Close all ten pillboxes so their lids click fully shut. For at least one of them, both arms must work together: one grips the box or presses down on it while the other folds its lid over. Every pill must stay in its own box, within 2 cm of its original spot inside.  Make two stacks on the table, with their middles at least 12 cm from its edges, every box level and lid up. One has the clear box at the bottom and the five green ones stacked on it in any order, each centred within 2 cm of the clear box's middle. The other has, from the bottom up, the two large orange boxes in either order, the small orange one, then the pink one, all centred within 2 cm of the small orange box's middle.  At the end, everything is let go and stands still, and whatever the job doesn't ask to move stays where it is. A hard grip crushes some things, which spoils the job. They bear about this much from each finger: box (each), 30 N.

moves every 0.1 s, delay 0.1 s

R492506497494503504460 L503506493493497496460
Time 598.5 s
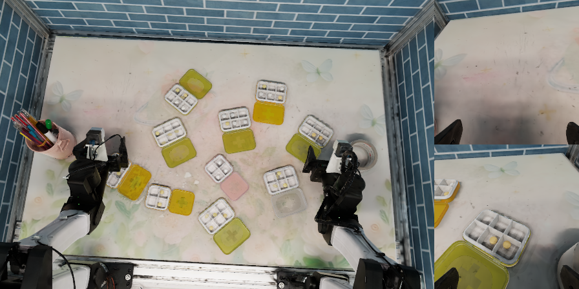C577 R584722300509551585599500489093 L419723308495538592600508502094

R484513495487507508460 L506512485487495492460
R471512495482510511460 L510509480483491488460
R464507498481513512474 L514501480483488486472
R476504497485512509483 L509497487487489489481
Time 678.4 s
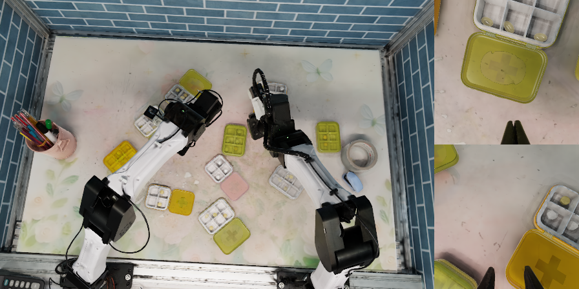C577 R531726330477582553592500540026 L472724309467593516548502588002

L492510502503498504500
L492509503503498504500
L492510502502499504500
L493505504503499503500
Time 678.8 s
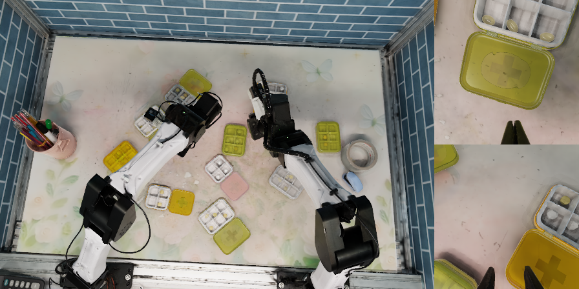C577 R532726330477582553592500540026 L472727308466593515548504588002

L493503504503499503500
L493502503503499504500
L494500503503499504500
L494500502503499504500
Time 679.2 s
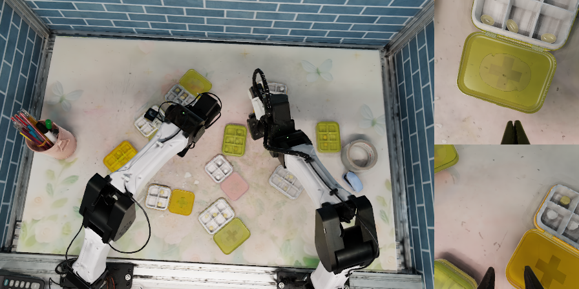C577 R532726330477582553592500540026 L471728308465593515547503588002

L495500502502499503500
L497499501
L499498501
hold
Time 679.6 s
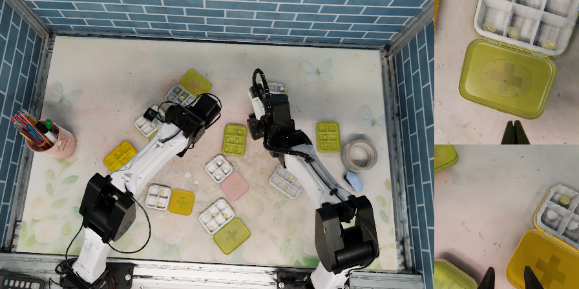C577 R532726330477582553592500540026 L470728309463591516547503588002

hold
hold
hold
R500507501 L503494504501504500525
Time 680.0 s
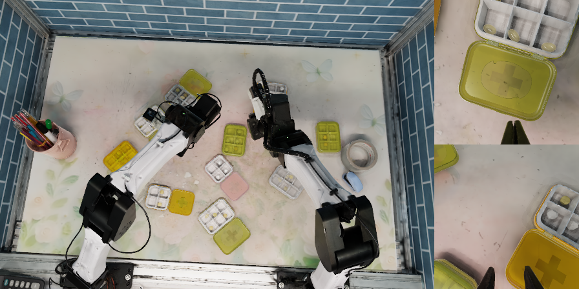C577 R532726330477582553592500540026 L470728309462591517547503588002

R500514502 L505489509501508500525
R500519502 L509488514504515499514
R500523503 L511489518506522498500
R500524503 L510493515507527499500
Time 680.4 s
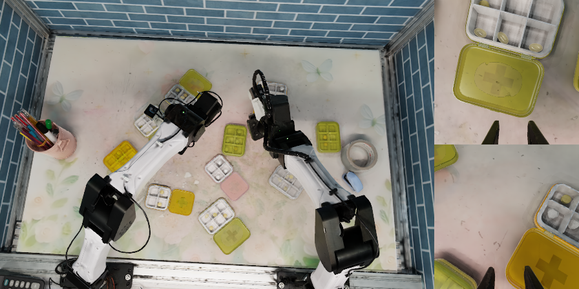C577 R532727330477581553592500540026 L471727311464591521552501585026

R500526503 L510490514508529500500
R500524502 L511482516511530499500
R500520502 L512478519513530499500
R500516502 L512479518513530500500
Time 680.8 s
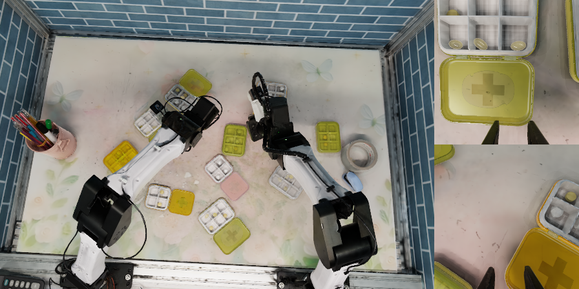C577 R531730330477581554592499540026 L471730312469590532573501568026

R500515502 L513481519513530501500
R500516501 L512483518514530503500
R501514500 L512483517514530503500
R501509500 L512483516514528504500
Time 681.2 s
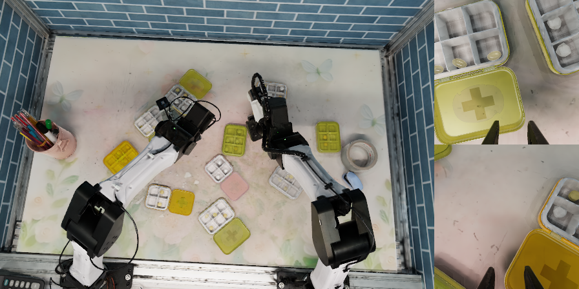C577 R531733331477582553592500540026 L470731313476586544588501547026

R500502500 L513481516515526504500
R500499501 L511481512512520502500
L509482508510514501500
L508483506508510499500
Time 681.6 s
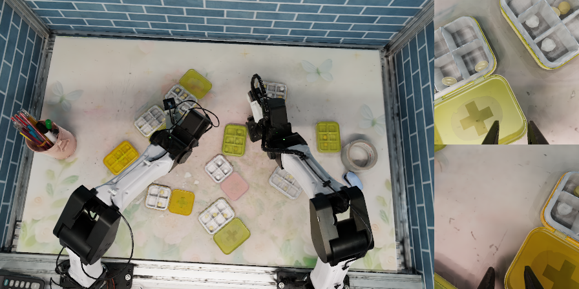C577 R531733331477582553592500540026 L470732314480583552595504531026

L507484504507508499500
L508484504506506498500
L509482506506505497500
L509481506506504497500
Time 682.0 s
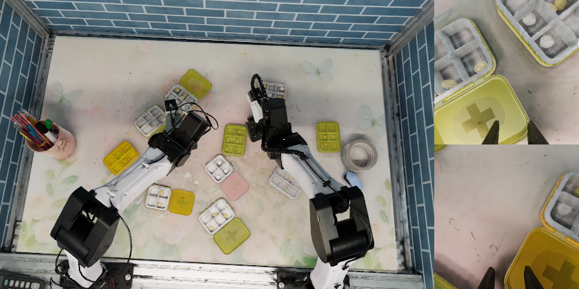C577 R531733331477582553592500540026 L470732314481582554596505526026

L509481506506503497500
L508482506506503497500
L508484505505503497500
L505490504503502498500
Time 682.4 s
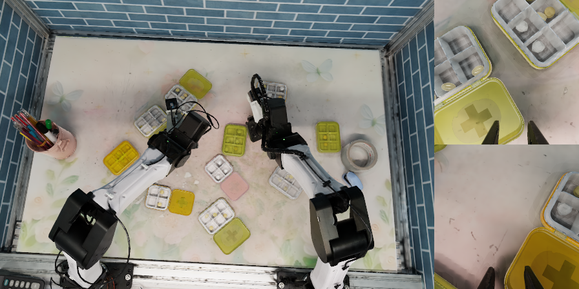C577 R531733331477582553592500540026 L471728315484580558597502524026

L502497501
L500502500
L500503499
L500503499
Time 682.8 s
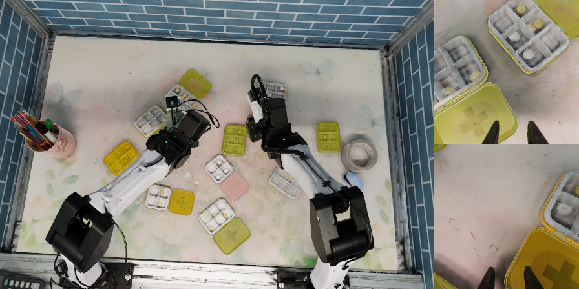C577 R531733331477582553592500540026 L472727316485579559597501523026

L500503499
L500503499
L500503499
L500503499
L500502499
L500502499
L500502499
R500500500500499500479 L501509500
R500500500500499500479 L503517500499502500500
R500500500500500500491 L502522500
L502525500
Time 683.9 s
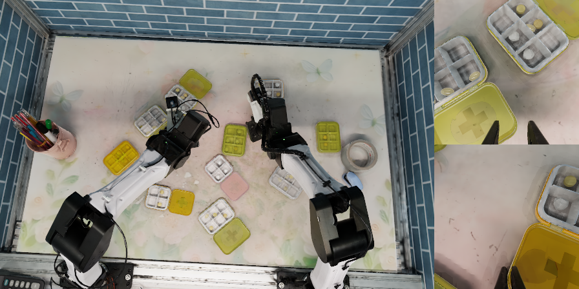C577 R531733331477582553592499540003 L472728316485579559597501523026

L503524500
L503521501
R502502494493505501500 L503516501
R504504488487509501500 L503512501
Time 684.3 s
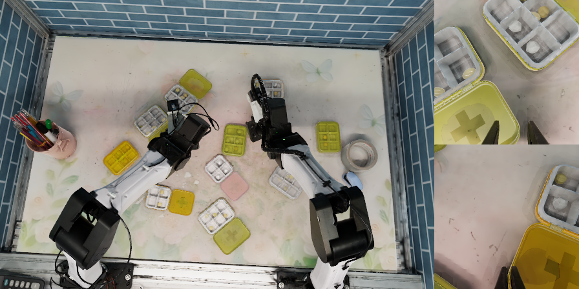C577 R531733331477582553592500540003 L472733316485579559597501523026

R504502485482514502500 L503510500
R503501483478517503500 L502509500
R502499483477519504500 L502510499
R500499484477519504500 L502510499
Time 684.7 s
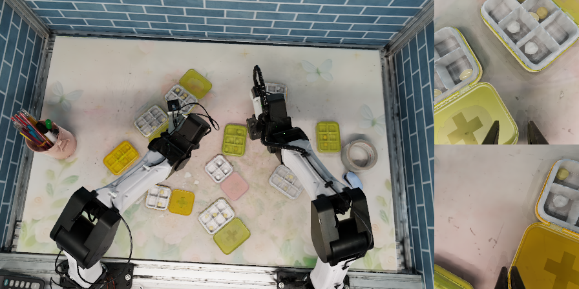C577 R532732328480588542596509527003 L472733316486579560597501522026

R499498485478519505500 L501509499
R499498485478519506500 L501505499
R499497487479519507500
R499496488479519508500
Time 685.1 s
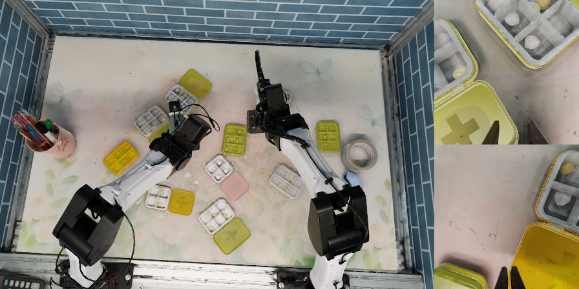C577 R533729326482594530598517507003 L472736316486580559598501522026

R501495490480519510500
R501494490481518511500
R504494491481518512500
R505494493482519512500
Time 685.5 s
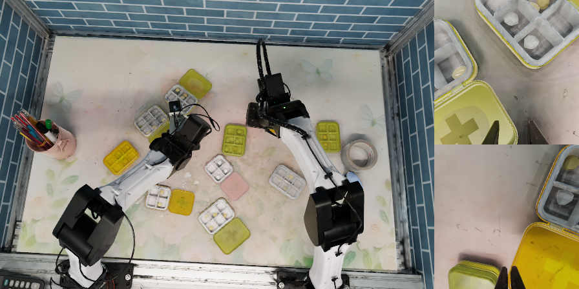C577 R532727326477596519596525488003 L473736316486580559598501521026

R505494495483519513500
R504494494483518514500
R505494495484518515500
R505493496485518516500
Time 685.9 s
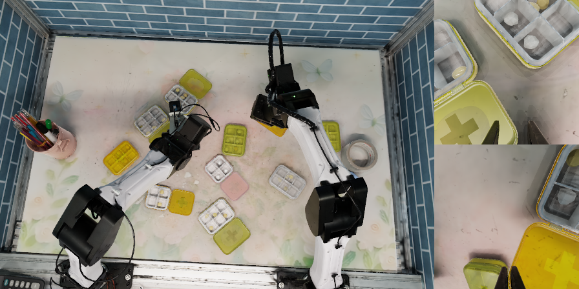C577 R534725326470594512590533470003 L473736316486580559598501521026

R506493496486518516500
R506493497486517517500
R507493498488517518500
R507493499488517519500
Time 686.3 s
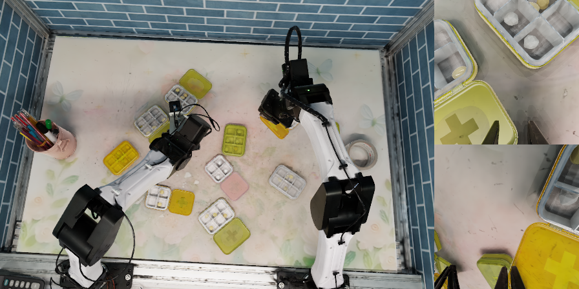C577 R537723326458590509577540451003 L473736316486580559598501521026

R508494498489517519500
R508494497490517519500
R509496496491516520500
R510492496493516520500
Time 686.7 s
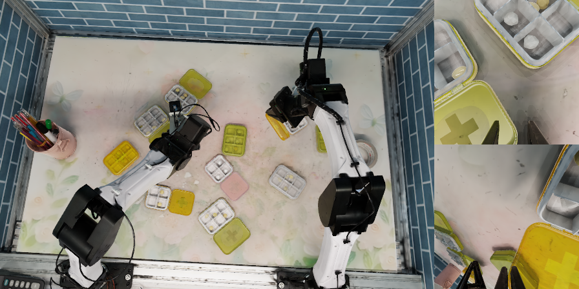C577 R541723326445583510560547435003 L473736316486580559598501521026

R514488496494516520500
R517485496496517519500
R518486495497516518500
R518487493497515517500
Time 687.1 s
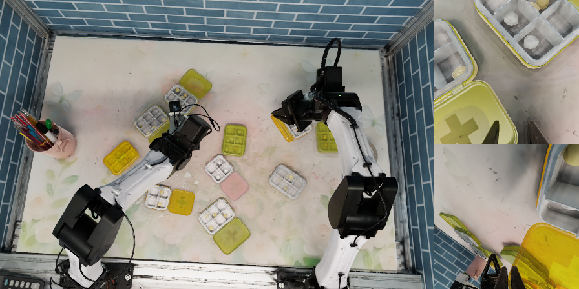C577 R545723324432572515538551423003 L473736316486580559598501521026

R516491491497513513500
R515495487496510509500
R510495490497507505500
R505495493498504502500
